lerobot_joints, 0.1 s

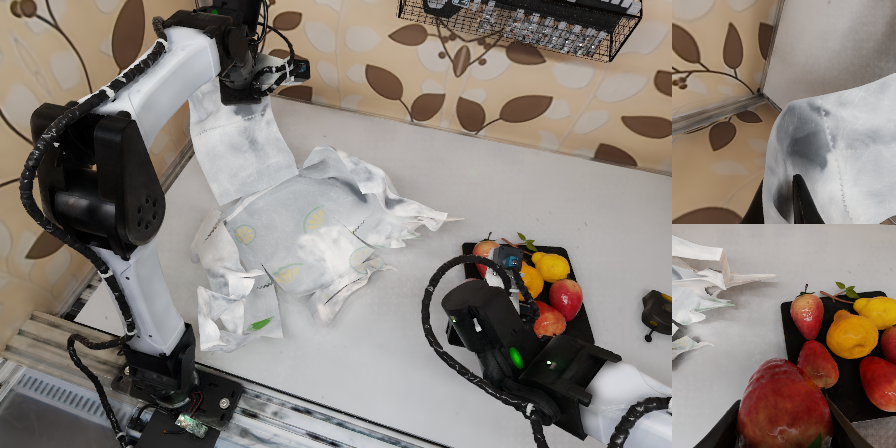R joints 59 67 34 -18 39 40, 233 -114 114, 78 10 -61, 10 -99 -3, 54. L joints 2 102 97 -45 -15 74, 475 364 236, 61 29 -74, -68 -29 -67, 13. Camera -117 3 710, 57 18 -80, 30 -95 0
{"right_j1.pos": 59.1, "right_j2.pos": 67.4, "right_j3.pos": 34.1, "right_j4.pos": -18.0, "right_j5.pos": 38.6, "right_j6.pos": 40.1, "right_grip.pos": 58, "left_j1.pos": 2.5, "left_j2.pos": 101.7, "left_j3.pos": 97.3, "left_j4.pos": -45.1, "left_j5.pos": -15.0, "left_j6.pos": 74.3, "left_grip.pos": 14}

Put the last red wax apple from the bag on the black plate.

{"right_j1.pos": 58.0, "right_j2.pos": 65.8, "right_j3.pos": 33.2, "right_j4.pos": -30.9, "right_j5.pos": 45.4, "right_j6.pos": 53.2, "right_grip.pos": 51, "left_j1.pos": 2.5, "left_j2.pos": 101.7, "left_j3.pos": 97.3, "left_j4.pos": -45.1, "left_j5.pos": -15.0, "left_j6.pos": 74.3, "left_grip.pos": 6}
